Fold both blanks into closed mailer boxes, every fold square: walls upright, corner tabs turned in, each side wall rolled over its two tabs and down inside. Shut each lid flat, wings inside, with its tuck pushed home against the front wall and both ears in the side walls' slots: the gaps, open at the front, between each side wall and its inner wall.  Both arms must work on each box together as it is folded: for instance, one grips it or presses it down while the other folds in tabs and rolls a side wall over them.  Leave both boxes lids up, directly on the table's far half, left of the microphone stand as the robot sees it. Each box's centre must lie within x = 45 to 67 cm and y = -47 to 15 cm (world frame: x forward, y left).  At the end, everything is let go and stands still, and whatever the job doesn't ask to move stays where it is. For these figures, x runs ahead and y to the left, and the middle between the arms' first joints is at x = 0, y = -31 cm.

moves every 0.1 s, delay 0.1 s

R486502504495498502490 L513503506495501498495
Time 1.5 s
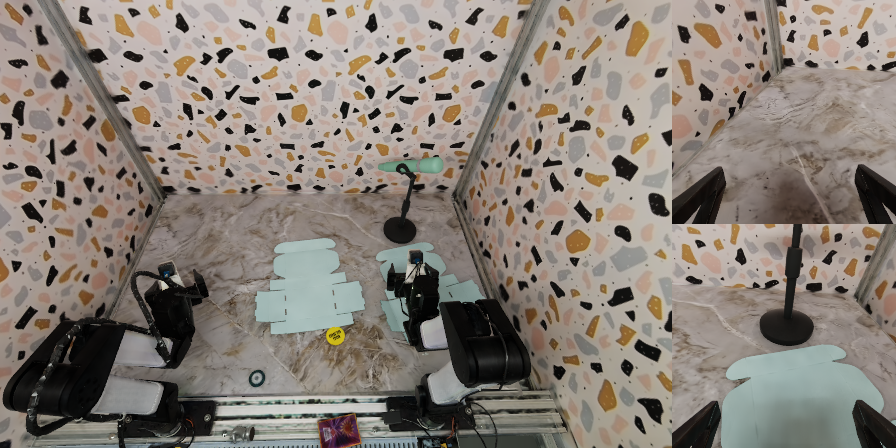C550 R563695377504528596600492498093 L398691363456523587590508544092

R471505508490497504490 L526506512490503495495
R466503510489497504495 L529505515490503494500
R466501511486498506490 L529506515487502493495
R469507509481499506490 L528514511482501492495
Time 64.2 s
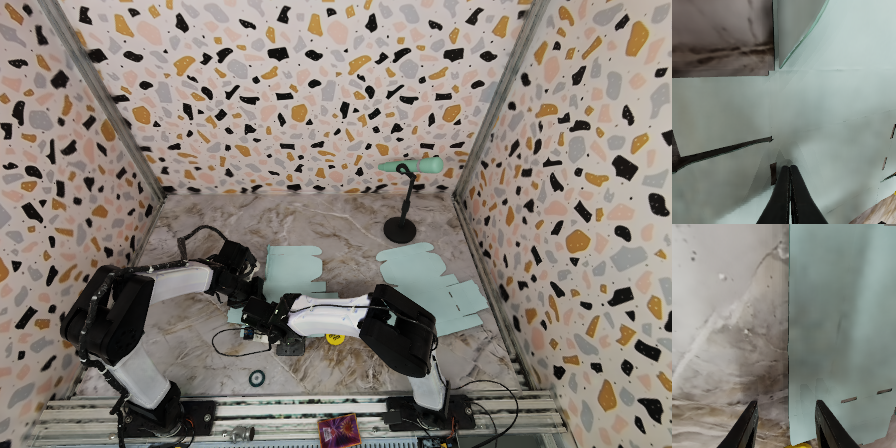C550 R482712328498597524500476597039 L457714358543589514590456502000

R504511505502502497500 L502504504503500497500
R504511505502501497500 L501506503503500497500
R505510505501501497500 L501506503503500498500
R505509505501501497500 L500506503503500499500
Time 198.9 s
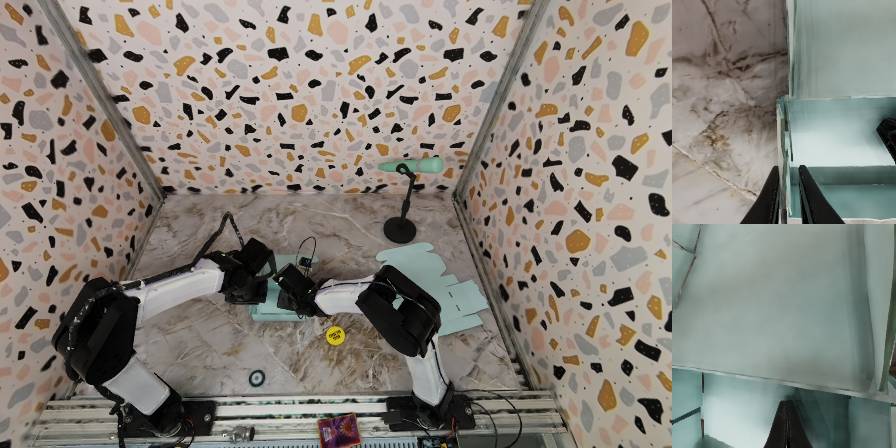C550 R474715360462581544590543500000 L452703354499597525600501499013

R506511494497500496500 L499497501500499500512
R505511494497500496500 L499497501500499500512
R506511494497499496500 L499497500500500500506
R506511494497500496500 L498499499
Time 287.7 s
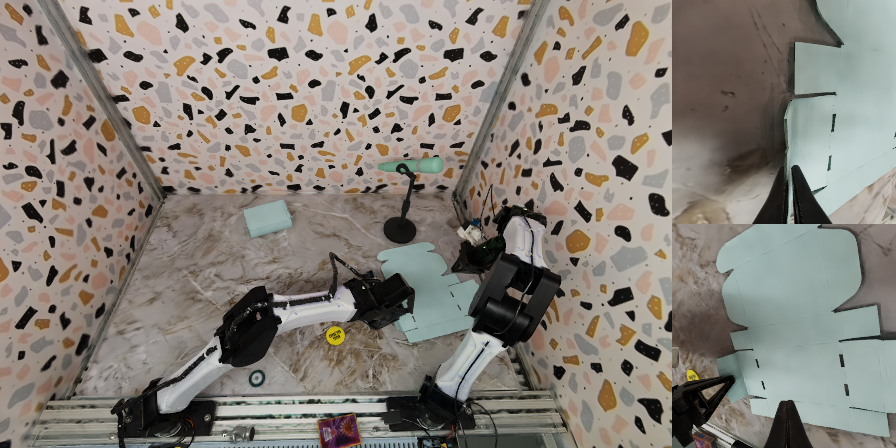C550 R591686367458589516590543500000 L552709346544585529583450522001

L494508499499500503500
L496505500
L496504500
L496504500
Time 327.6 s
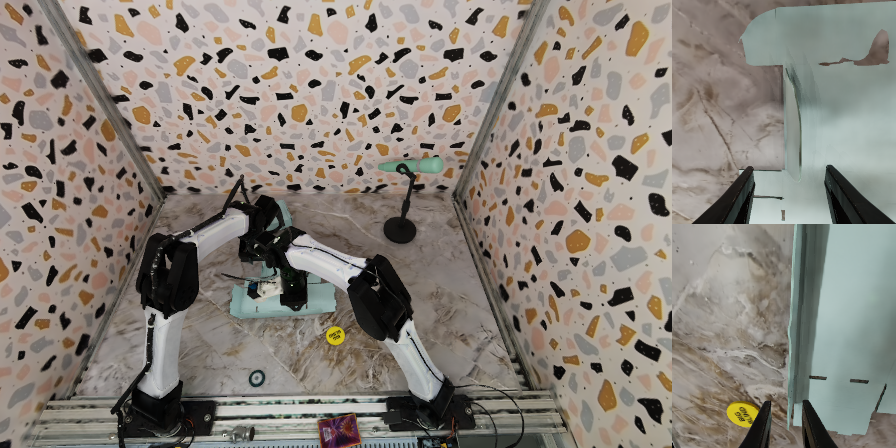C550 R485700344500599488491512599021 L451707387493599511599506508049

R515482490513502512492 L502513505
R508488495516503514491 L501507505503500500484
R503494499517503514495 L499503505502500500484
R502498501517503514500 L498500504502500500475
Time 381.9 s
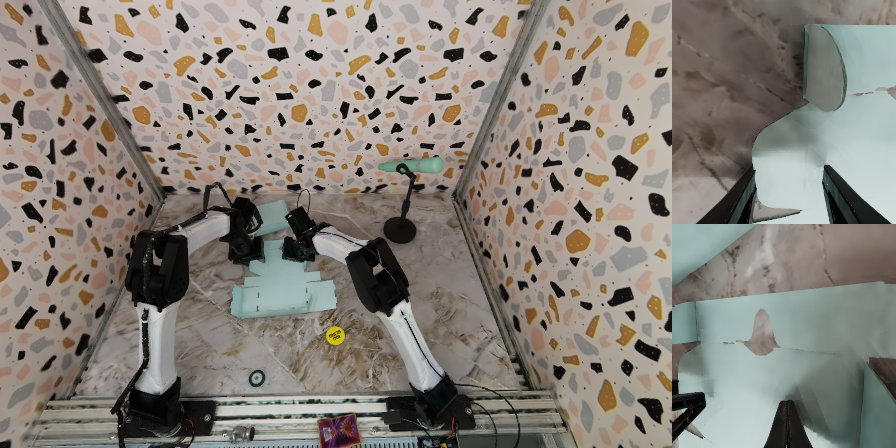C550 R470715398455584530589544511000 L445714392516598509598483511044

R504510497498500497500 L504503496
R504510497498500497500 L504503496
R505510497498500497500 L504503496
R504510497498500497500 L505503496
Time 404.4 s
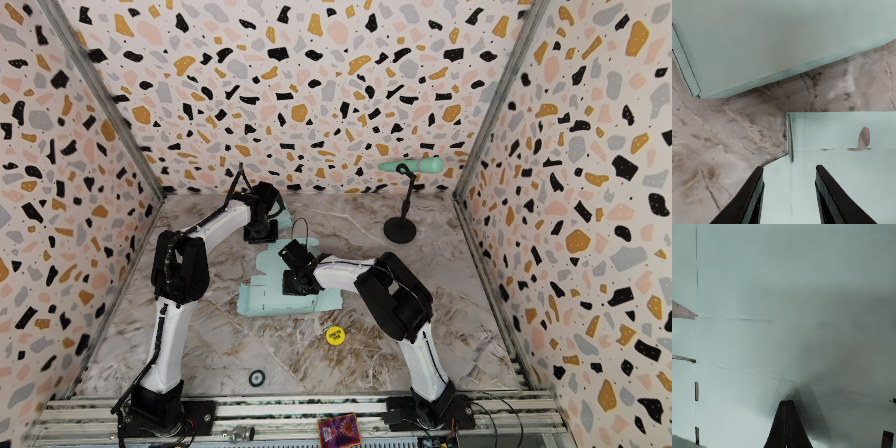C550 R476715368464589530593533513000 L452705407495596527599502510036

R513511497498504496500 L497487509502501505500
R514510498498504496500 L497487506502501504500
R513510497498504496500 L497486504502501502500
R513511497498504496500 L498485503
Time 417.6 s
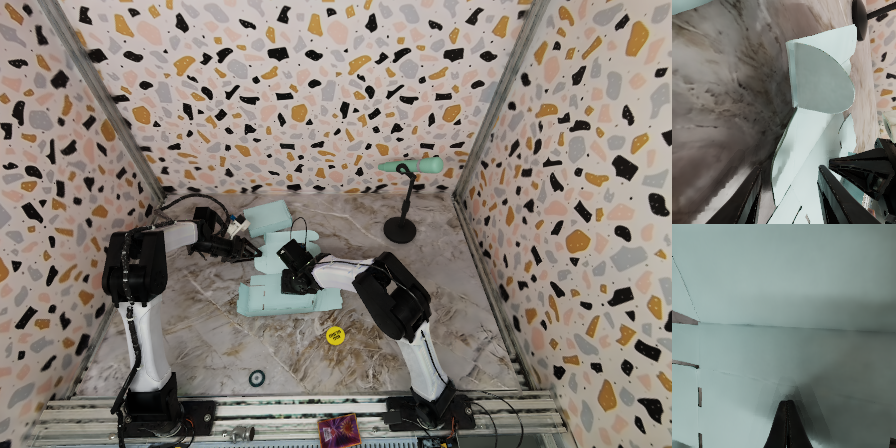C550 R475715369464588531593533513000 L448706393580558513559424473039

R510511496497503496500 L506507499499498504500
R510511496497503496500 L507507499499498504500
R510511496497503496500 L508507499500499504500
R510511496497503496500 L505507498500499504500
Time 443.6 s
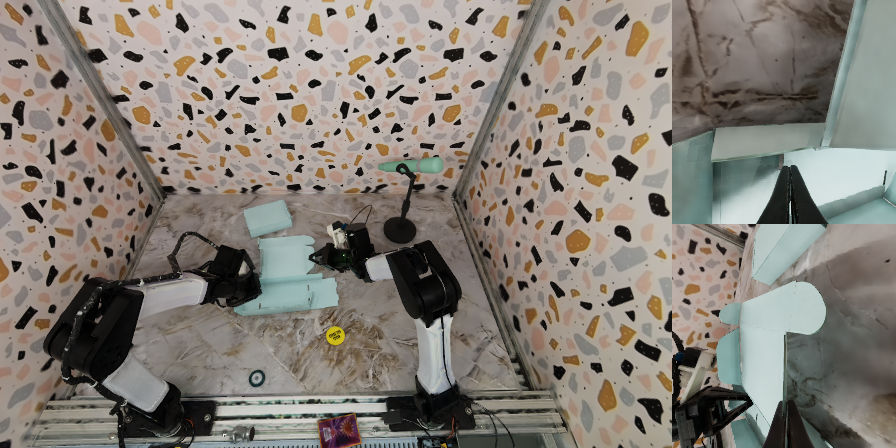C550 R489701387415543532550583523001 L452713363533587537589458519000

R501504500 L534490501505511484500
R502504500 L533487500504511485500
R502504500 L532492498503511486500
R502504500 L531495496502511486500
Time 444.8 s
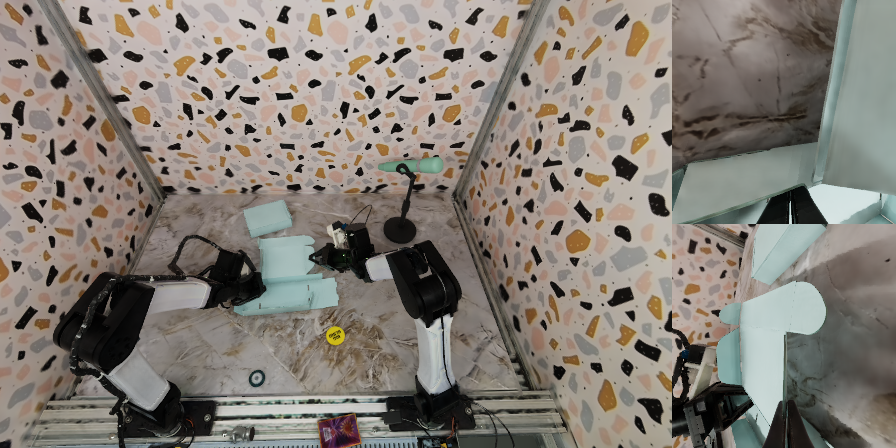C550 R489701387415543532550583522001 L455713368539580545586451514000

R502504500 L521509480494510491500
R502504501 L521509479493511492500
R502504501 L521509480493511492500
R502504501 L521509479493511492500
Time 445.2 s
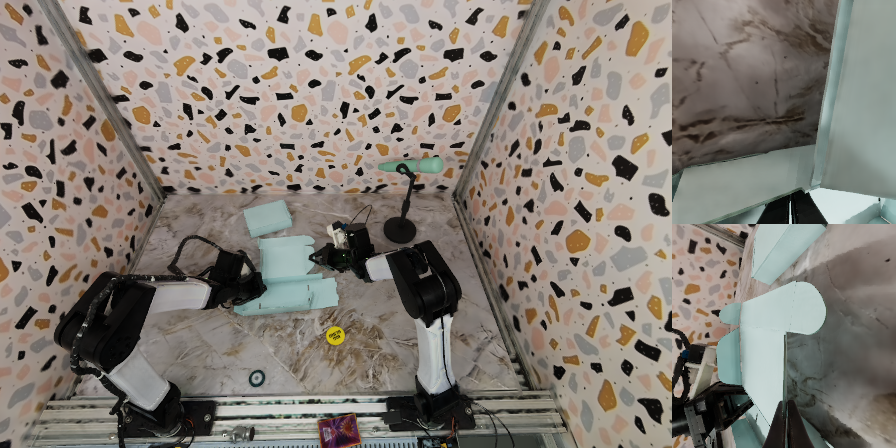C550 R489701387415543532550583522001 L455714368539580546586450514000

R502504501 L521509479493511492500
R501504500 L521509479493510492500
R501504500 L521509479493510492500
R501504500 L521509480493511492500
R502504501 L521509479493511492500
R502504501 L521509479493511492500
R502504501 L521509479493511492500
R502504500 L500500500500500500500
R501504500
R501504500
R502504500 L503501497
R502504501 L505501495499503498500
R502504501 L507501495498504497500
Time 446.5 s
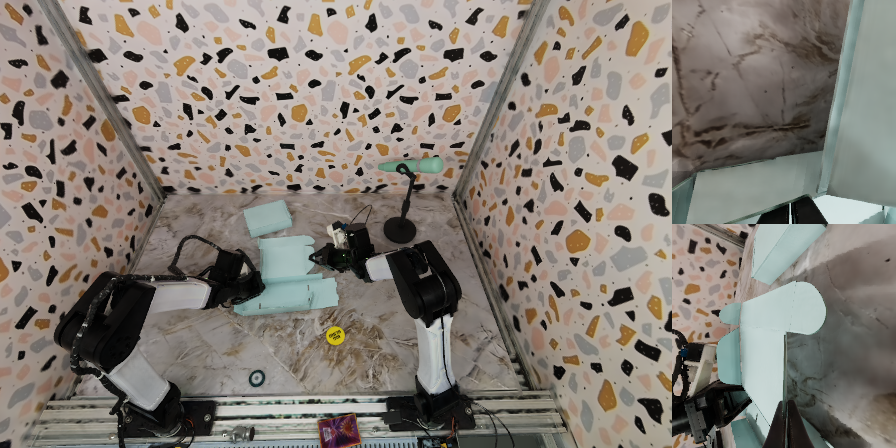C550 R489701387415543532550583522001 L454713369536580548586452516000

R501504500 L507501494498504497500
R501504500 L507501494498504497500
R502504501 L508501494498504497500
R502504501 L508501494498504497500
R502504501 L507491495498504498500
R501504500 L506482495498504498500
R502504501 L509485493498505497500
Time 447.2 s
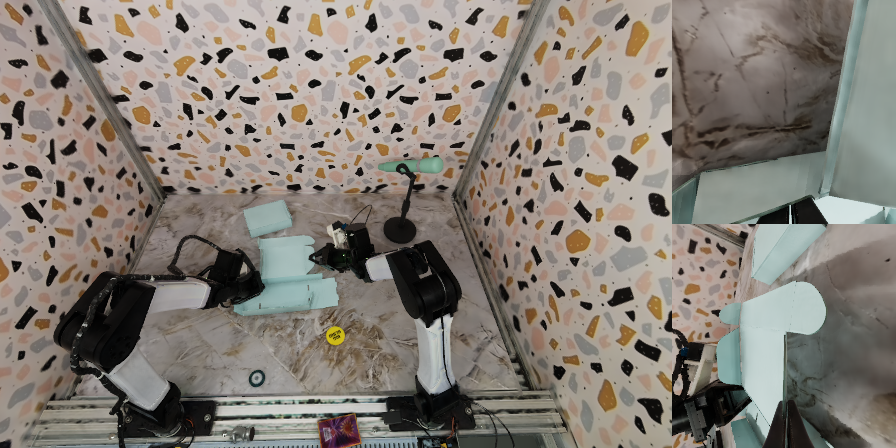C550 R489701387415543532550583522001 L453713369535581546587453516000

R502504501 L512488493499505495500
R502504501 L516488496500506494500
R501504500 L519487495500507493500
R501504500 L520487494500508492500
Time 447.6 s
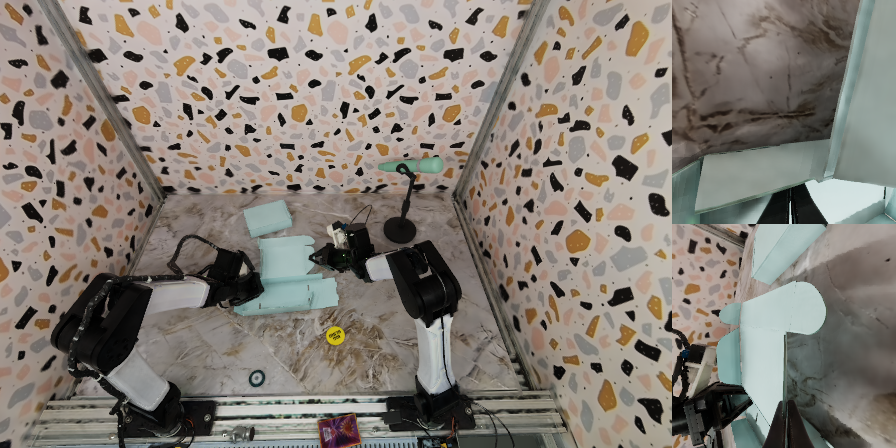C550 R489701387415543532550583522001 L454714367537583543587453517000

R501504500 L521487493500508492500
R502504501 L519487495500507493500
R502504501 L520487495500507493500
R502504501 L521487494500508492500
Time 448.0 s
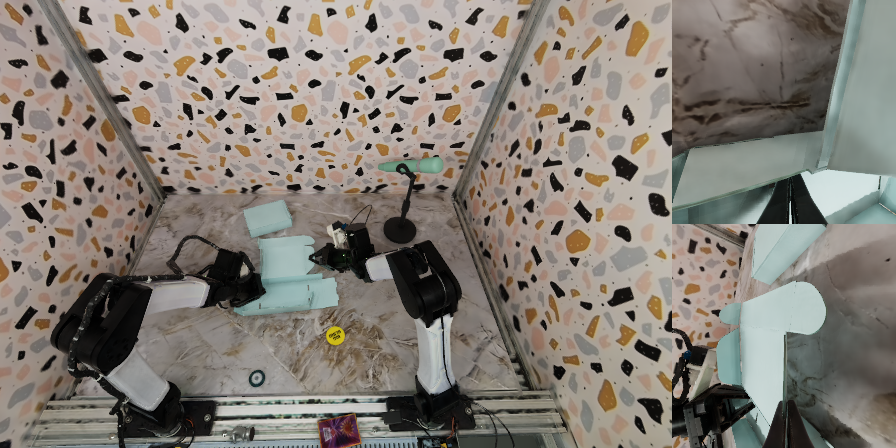C550 R489701387415543531550584522001 L455714365540583540586451516000

R501504501 L521487495501508493500
R501504501 L522487494501508493500
R502504501 L522487495501508492500
R502504501 L522487495501508493500
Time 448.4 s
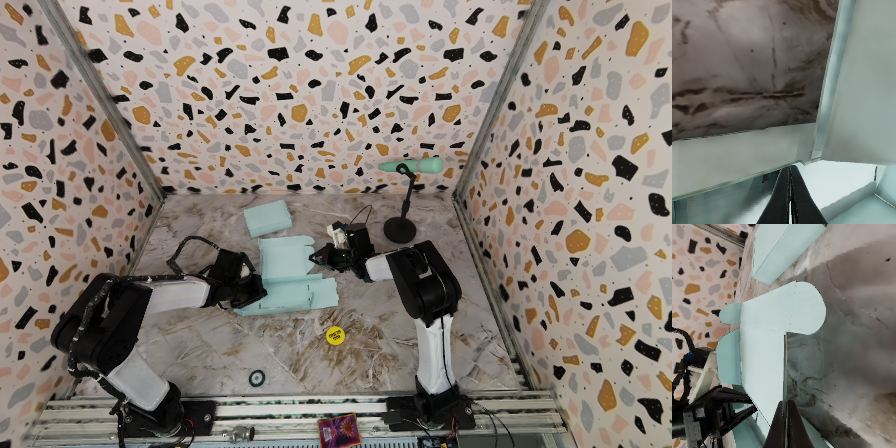C550 R489701387415543531550584522001 L457714363543582536585449514000

R502504501 L520487497501507493500
R501504501 L518487499502506494500
R501504501 L516487501503505495500
R501504501 L516487502503505495500
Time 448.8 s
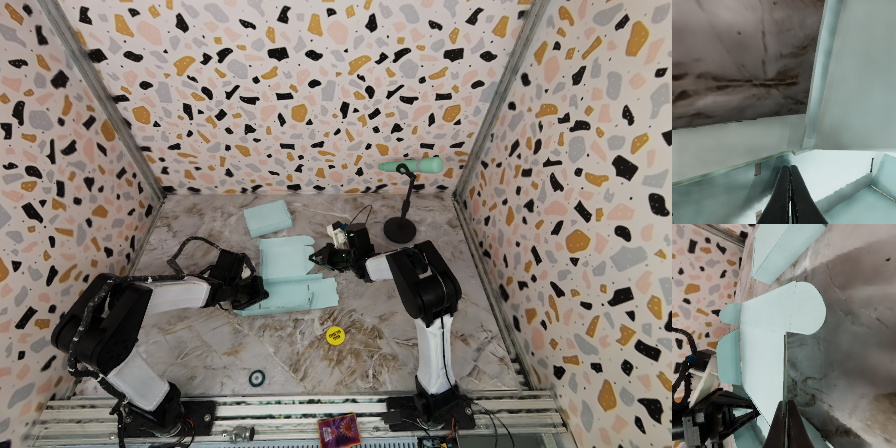C550 R489701387415543531550584522001 L458714362545582534584448513000

R502504501 L515487502503505495500
R502504501 L515487502503505495500
R502504501 L513487504504504496500
R501504501 L509487508505502496500
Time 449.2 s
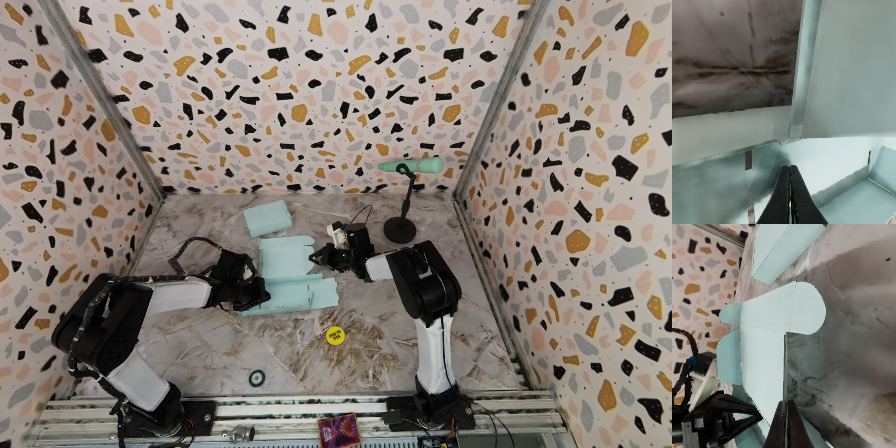C550 R489701387415543531550584522001 L460713360548582531584447511000

R501504501 L506488510505500497500
R502504501 L503490509505499498500
R502504501 L502492508505499498500
R502504501 L501493507504499499500
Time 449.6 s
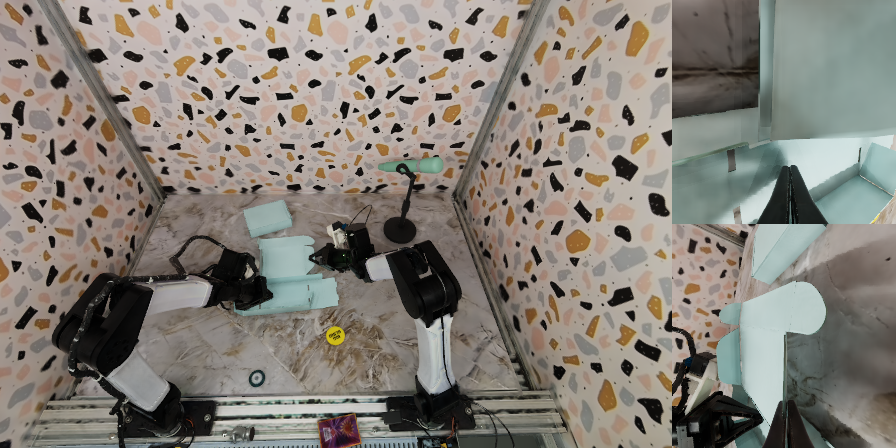C550 R489701387415543531550584522001 L462712361550581532583445509000

R501504501 L501494505503499499500
R501504501 L500496503
R502504501 L499498502
R502504501
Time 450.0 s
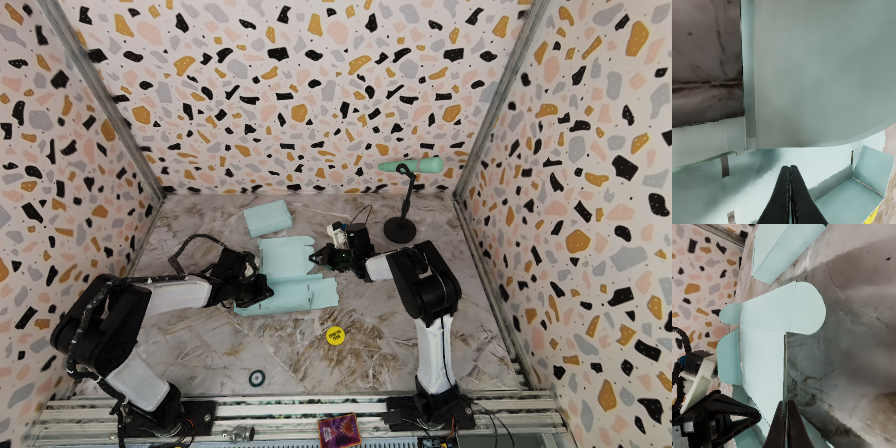C550 R489701387415543531550584522001 L462710362551579534582444508000

R502504501
R501504501
R502504501 L499501500
R502504501 L499501499
R502504501
R501504501 L499501500
R502504501 L499501500
R502504501 L499501500
R502504502
R502504501 L497504500500499501500
R502504501 L495506501500497502500
R502504501 L494508501500496502500
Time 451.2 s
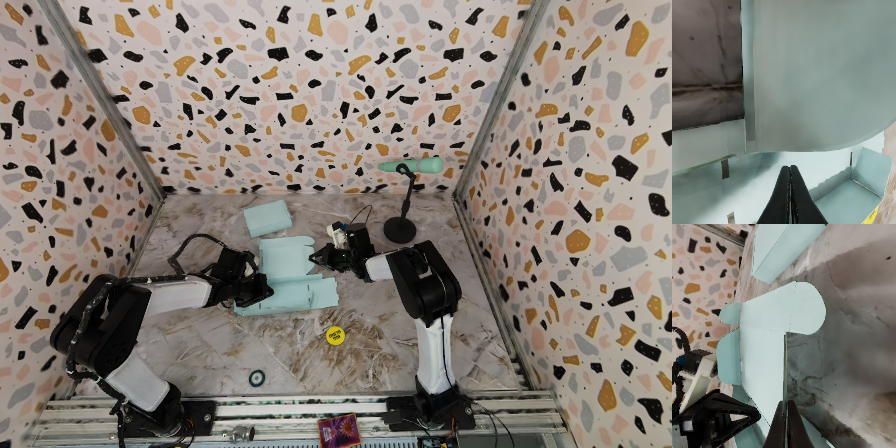C550 R489701387415543531550584522001 L462710363550579535583444508000

R502504502 L493510500500496502500
R502504502 L494513499500497502500
R502504502 L495515497
R502504502 L496516496
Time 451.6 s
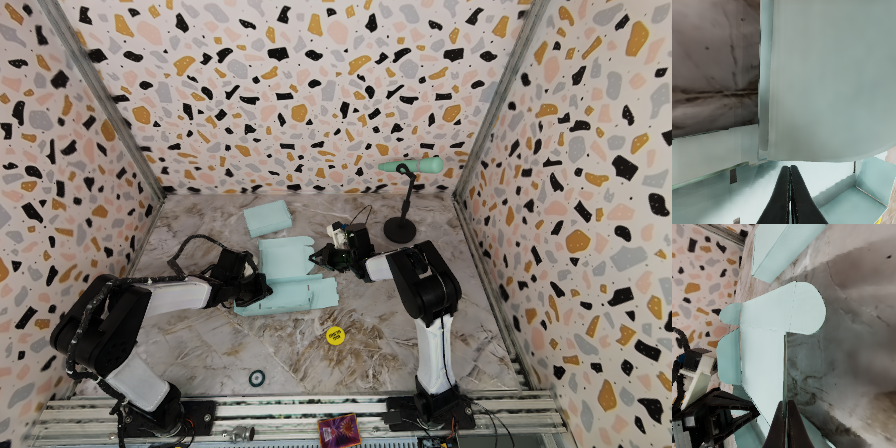C550 R489701387415543531550584522001 L461711364548579539583445510000

R501504502 L496517495
R501502502499502495500 L496519494497500501500
R501500502498503492500 L496520494497500501500
R501500503498504489500 L496518494497500501500
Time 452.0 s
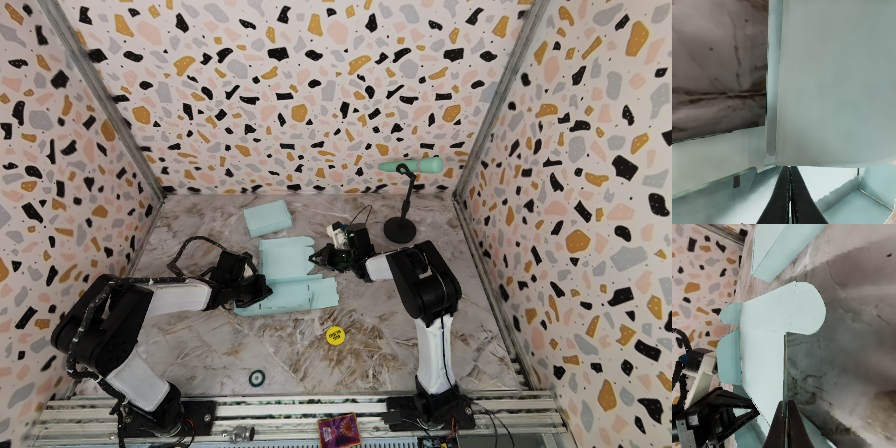C550 R489701387415544530551584521001 L460712364548578540583445509000

R501500504499504486500 L496516494497500501500
R501499507501505485499 L496514495497500501500
R501496510503506484499 L496513495496500501500
R502493512505507484499 L496514494496500501500
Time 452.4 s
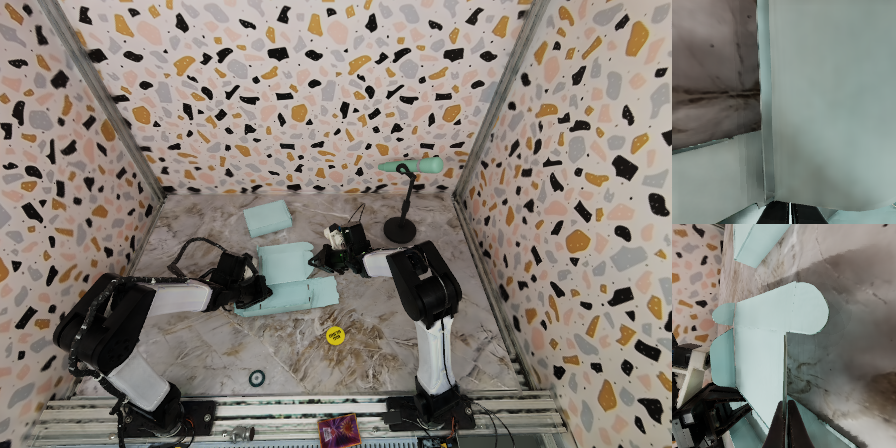C550 R488703385420554525559579517001 L460713364548578540583445509000

R502493512505507484499 L496514494496500502500
R502494512505507484499 L497512494497500501500
R502494512505507484499 L497511493496500502500
R502494512505507483499 L497511493496500502500
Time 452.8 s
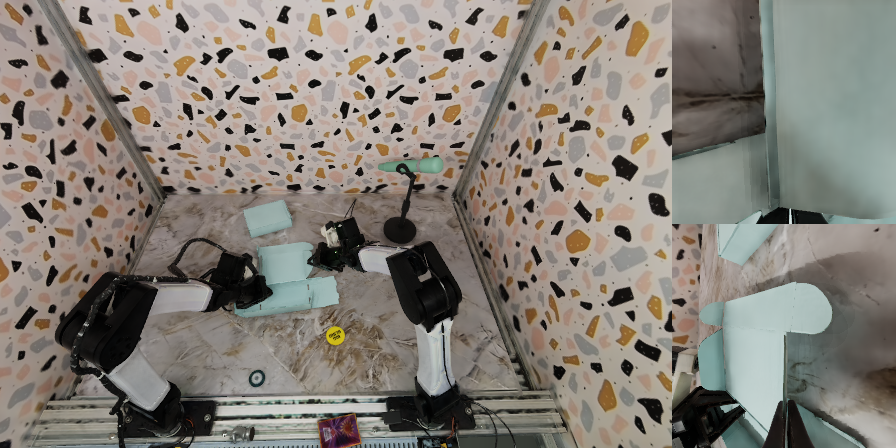C550 R488703385427564526568571516001 L460714364549578540582444509000

R502494511506507483499 L497511493496500502500
R502494511506507483499 L497510493496500502500
R503494511506507483499 L496510492496500503500
R503495511506507483499 L496510492496500503500
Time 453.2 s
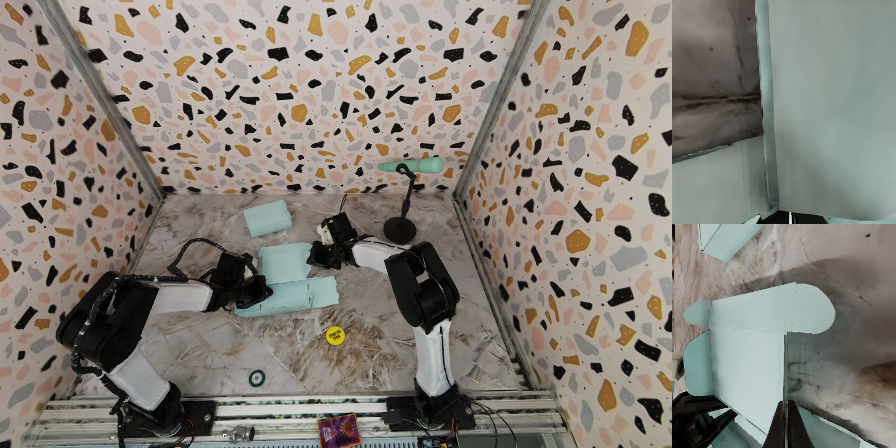C550 R487702385437573527578561516001 L461714365549577540582443509000

R503495511505507484499 L496510492496500503500
R503496512504507485499 L496510492496500503500
R503496512503507486499 L496510492496500503500
R503497512503506487499 L496510492496500503500
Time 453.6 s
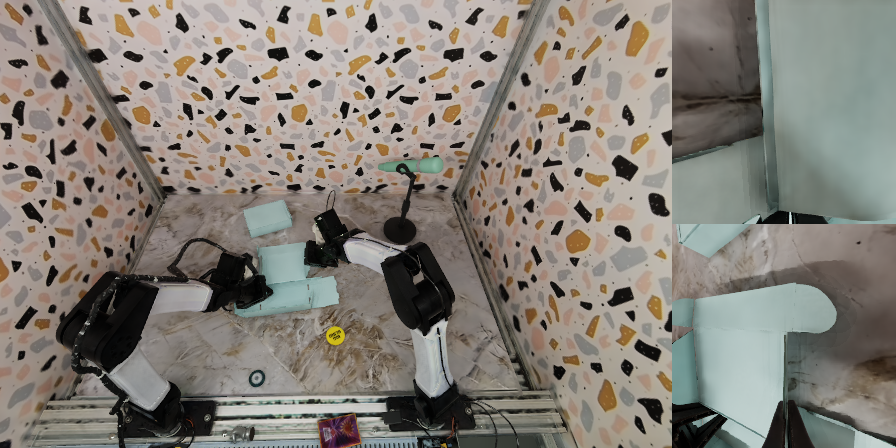C550 R486702385449581529586548516001 L461714365549577540582443509000

R504497512503506487499 L496510492496500503500
R504497512503506487499 L496510492495500503500
R504497512503506486499 L497510492496500503500
R504497512503506486499 L496510492496500503500
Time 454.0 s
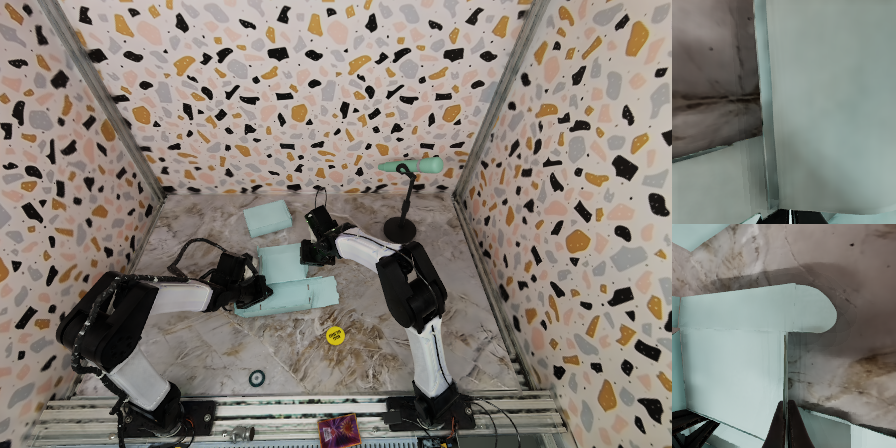C550 R486702385459587529591538516001 L461714365549577540582443509000

R504497512503507486499 L496510492496500502500
R504497512503506487499 L497510492496500502500
R505498512503506487499 L497510492496500503500
R504498511503506488499 L496510492495500503500
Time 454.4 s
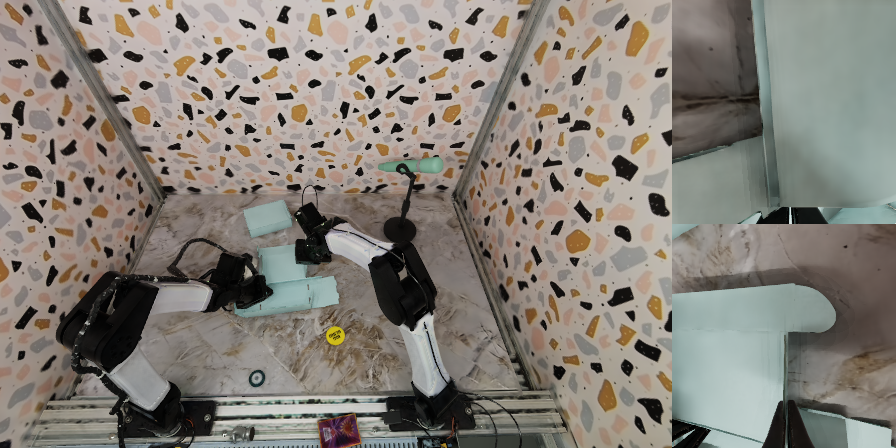C550 R485702385471591528595526515001 L461714365549577540582443509000

R503498510503506488499 L496510492495500503500
R503498510503506489499 L497510492495500503500
R503498510503506489499 L497510492495500503500
R503499510503505489499 L496510492495500503500
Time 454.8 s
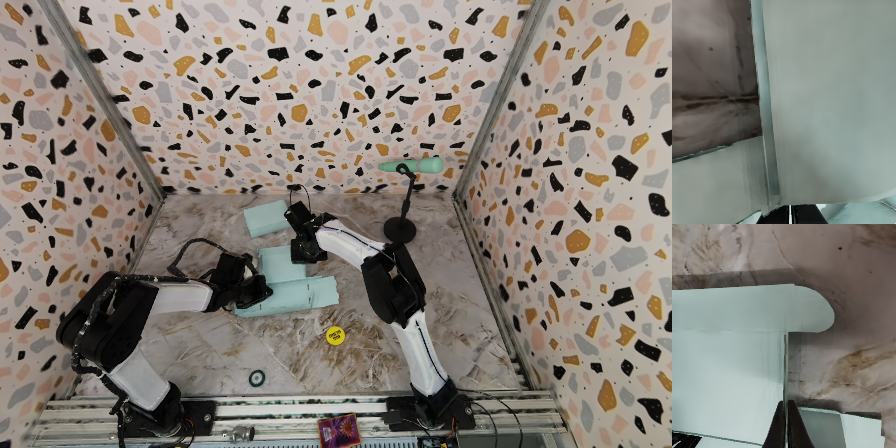C550 R485702385481594528598515515001 L461714365549577540582443509000

R504499510503506489499 L497510492495500503500
R504499510503505490499 L496510492495500503500
R504499509503505491499 L496510492495500503500
R504499510502505491499 L497510492495500503500
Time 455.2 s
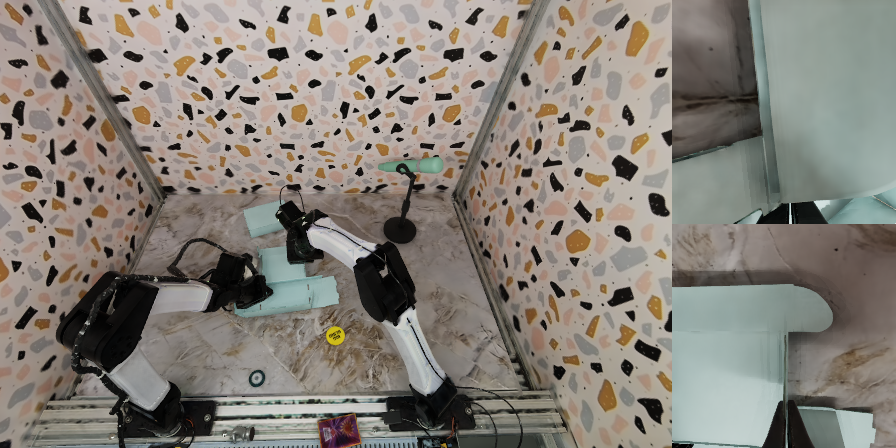C550 R484702386490596527599505516001 L461714365549577540582443509000

R504500510502506491499 L497510492495500503500
R504499509502505491499 L496510492495500503500
R505499509503505491499 L496510492495500503500
R505499509503506492499 L496510492495500503500
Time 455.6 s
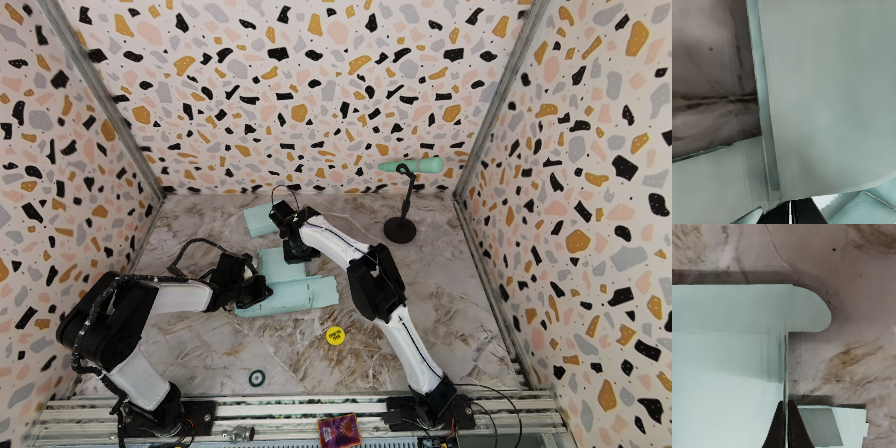C550 R484703386499597526599497516001 L461714365549577540582443509000

R505500509503506493499 L496510492495500503500
R505500509502506493499 L496510492495500503500
R505500509502506493499 L496510492495500503500
R506500509502506495499 L496510492495500503500
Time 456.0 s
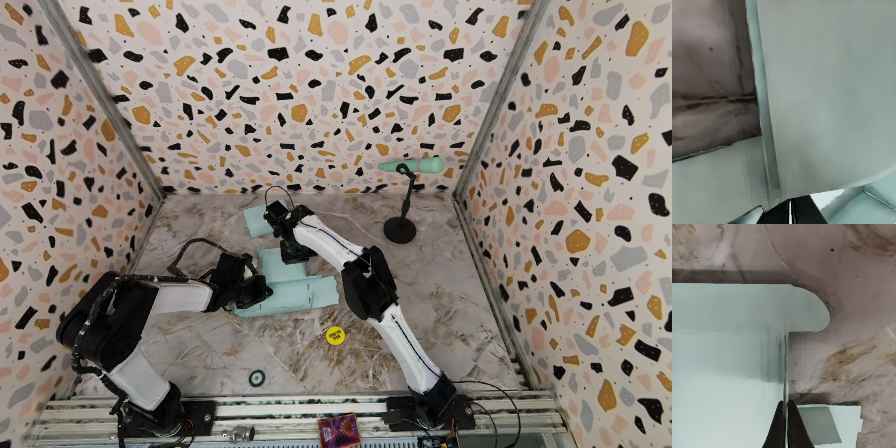C550 R483703386505597525598490517001 L461714365549577540582443509000

R506499508503506497499 L496510492495500503500
R506499508504506499499 L496510492495500503500
R505499509504506499499 L496510492495500503500
R505499509504506499499 L496510492496500503500
R505499509504506499499 L496510492496500503500
R505499509504506499499 L496510492495500503500
R505499509504506500499 L496510492495500503500
R505499509504505500499 L496510492495500503500
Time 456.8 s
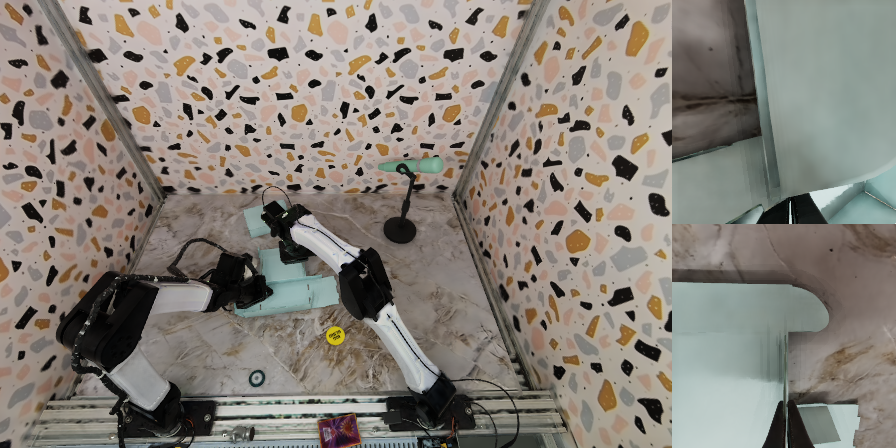C550 R483703386507597525598489517001 L461714365550577540582443509000

R505499509504505500499 L496510492495500503500
R506499508503505499499 L496510492495500503500
R506499508503505499499 L496510492495500503500
R506499508503505499499 L496510492495500503500
R505499508503505500499 L496510492495500503500
R505499509503505500499 L496510492495500503500
R503499508503504500499 L496510491495500503500
R502499507502502500499 L496510491495500503500
R501498505502501500499 L496510491495500503500
R500498504501500500499 L496510491495500503500
R500498505 L496510491495500503500
R499498506502500501499 L496510491495500503500
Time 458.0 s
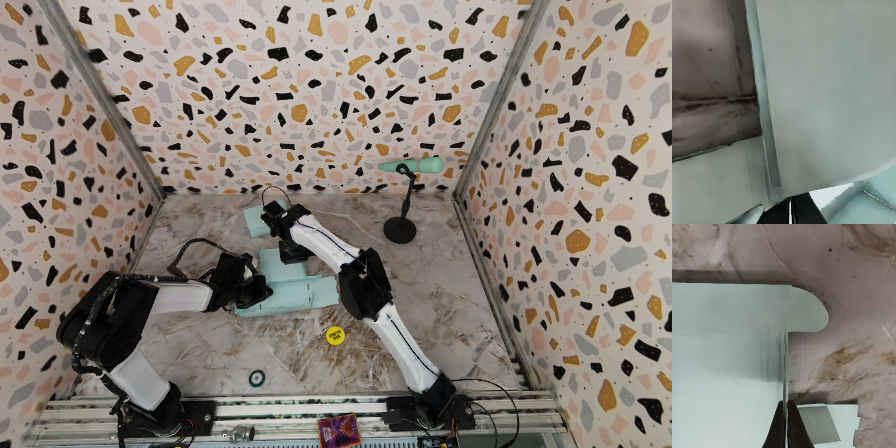C550 R483703386507597525598488517001 L461714365550577540582443509000

R499497507 L496510491495500503500
R499497507503500501499 L496510491495500503500
R499497508504500501499 L496510491495500503500
R499497509504500501499 L496510491495500503500
R499497509504500501499 L496510491495500503500
R499497509504500501499 L496510491495500503500
R499497509504500501499 L496510491495500503500
R499497509504500501499 L496510491495500503500
R499497509504500501499 L496510491495500503500
R499497509504500501499 L496510491495500503500
R499497508504500501499 L496510491495500503500
R499497508503500501499 L496510491495500503500
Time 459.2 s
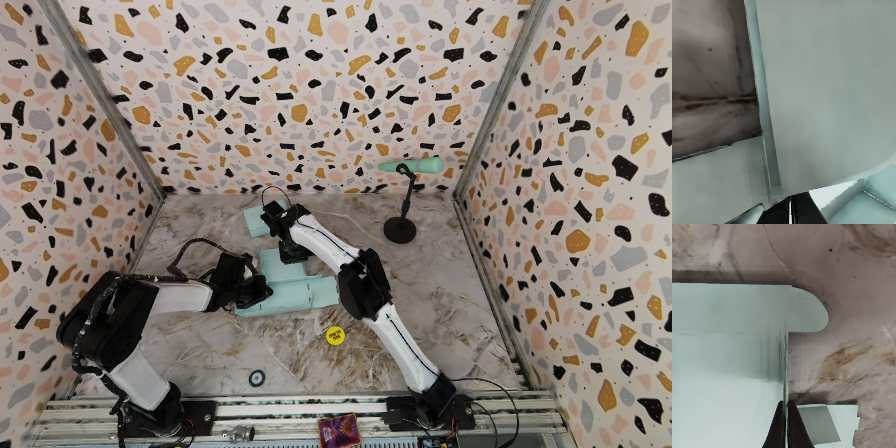C550 R483703387508597525598488517001 L461714365550577540582443509000

R499497508503500501499 L496510491495500503500
R499496507503500501499 L496510491495500503500
R499496507503500501499 L496510491495500503500
R499496507503500501499 L496510491495500503500
R499496507503501501499 L496510491495500503500
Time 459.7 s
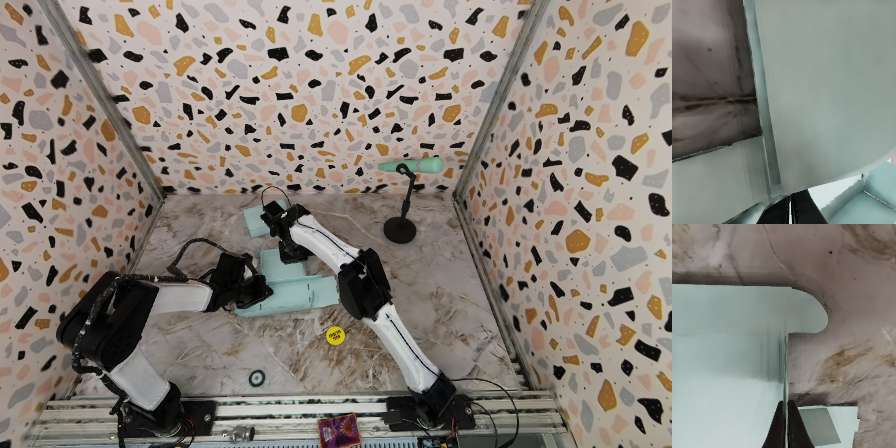C550 R483703387508596525598488517001 L461714365550577540581443509000

R499496506503501502499 L496510491495500503500
R499496506502501502499 L496510491495500503500
R499497505 L496510491495500503500
R499497503 L496510491495500503500
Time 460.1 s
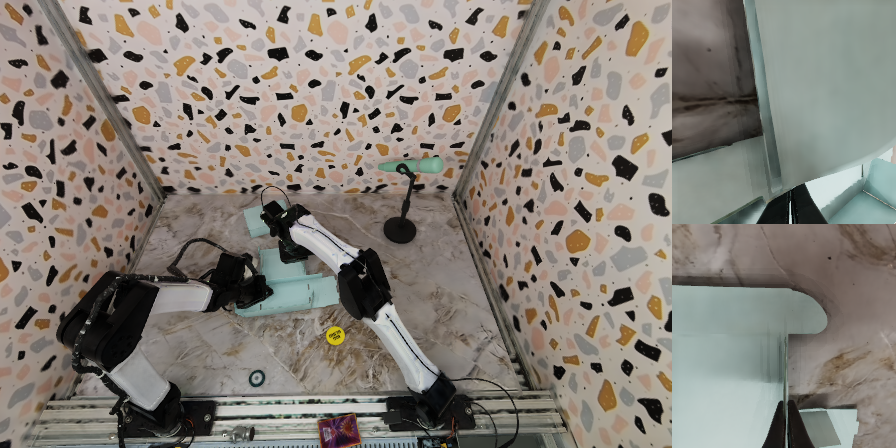C550 R483703388507596527598488517001 L461714365550577540581443508000

R499497502 L496510491495500503500
R500498500 L496510491495500503500
R500498498 L496510491495500503500
R500499497 L496510491495500503500
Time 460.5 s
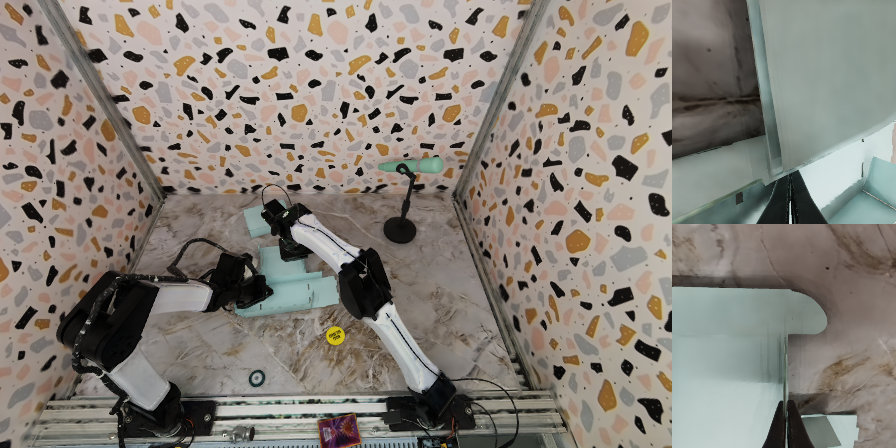C550 R483703390506596529598488517001 L461714365550577540581443508000

R500499496 L496510491495500503500
R500499496 L496510491495500503500
R500499495 L496510491495500503500
R500499495 L496510491495500503500
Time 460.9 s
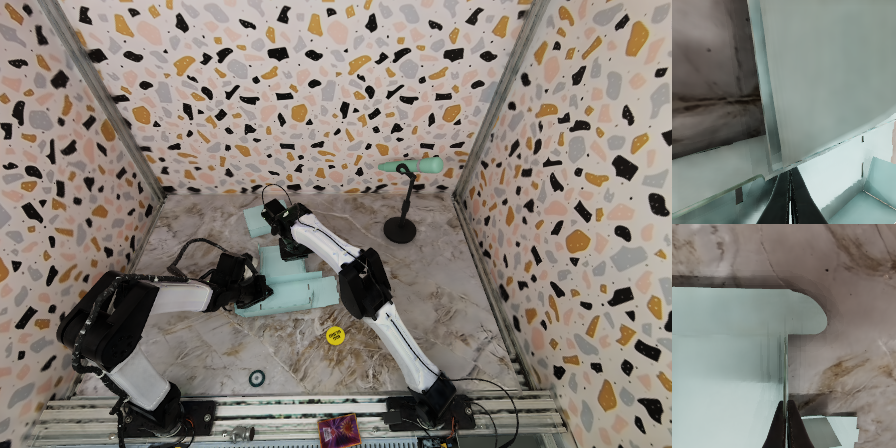C550 R483703390506596529598488517001 L461714365550577541581442508000

R500499495 L496510491495500503500
R500499496499500500514 L496510491495500503500
R500499496499500500512 L496510491495500503500
R499499496499500500508 L496510491495500503500
R494499495 L496510491495500503500
R491499494499498502500 L496510491495500503500
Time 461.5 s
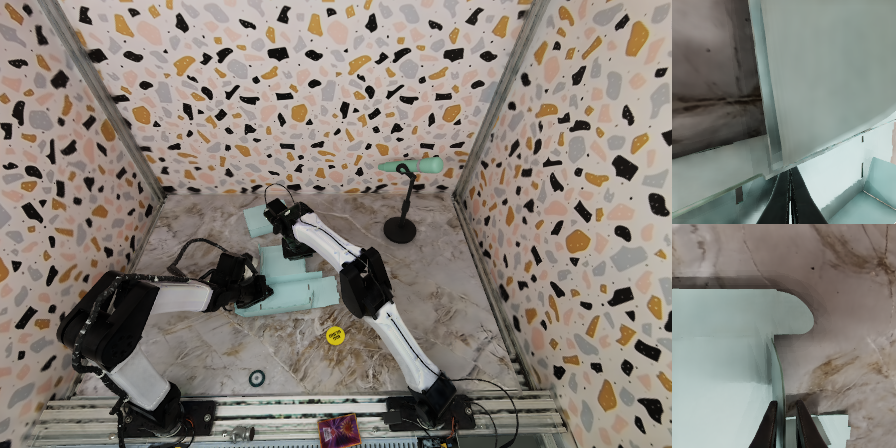C550 R486703390510596528598486514013 L461714365550577541581442508000

R491499495499497503500 L496510491495500503500
R491499496499498503511 L496510491495500503500
R493499497499498502511 L496510491495500503500
R493498498500498502507 L496510491495500503500
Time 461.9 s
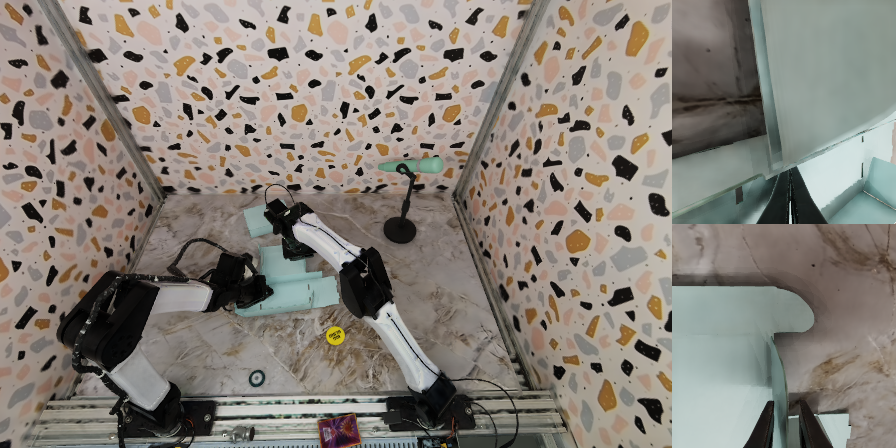C550 R485703390509596527598487515023 L461714365550577541581442508000

R494498499 L496510491495500503500
R495498499 L496510491495500503500
R497497501 L496510491495500503500
R498497502 L496510491495500503500
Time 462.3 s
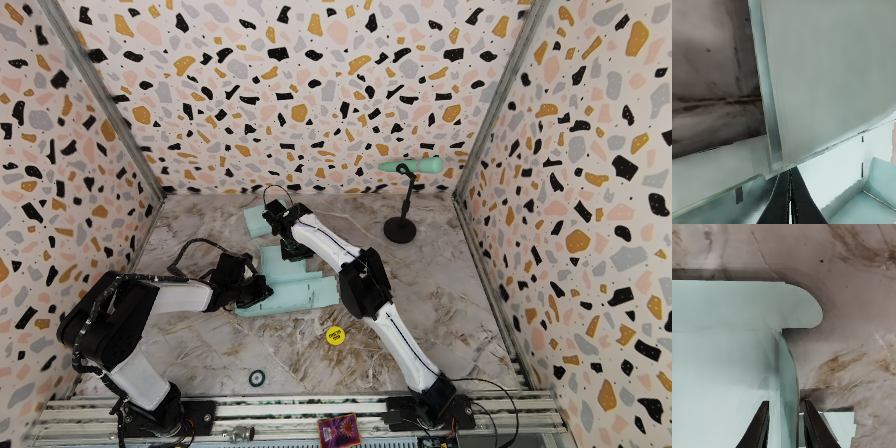C550 R484703389508596526598487516024 L461714365550577541581442508000

R499497502 L496510491495500503500
R499481502504500501500 L496510491495500504500
R499464501506500502500 L496510491495500504500
R498461500508499502500 L496510491495500503500
R500462498510499502500 L495510491495500503500
R503464497511500501500 L496510491495500503500
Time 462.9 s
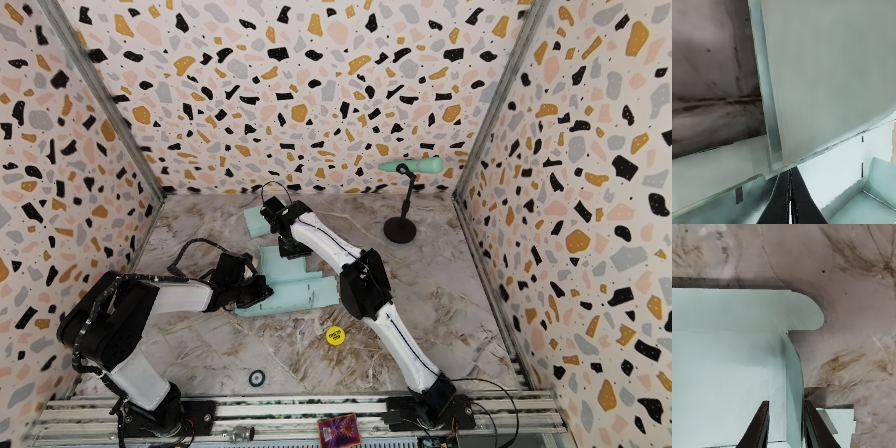C550 R482699389506595530598489517024 L461714365550577541581442508000

R503464499512500502500 L496510491495500504500
R502477504511501502500 L496510491495500503500
R502491506509501502500 L496510491495500503500
R512489506504501505493 L496510491495500503500
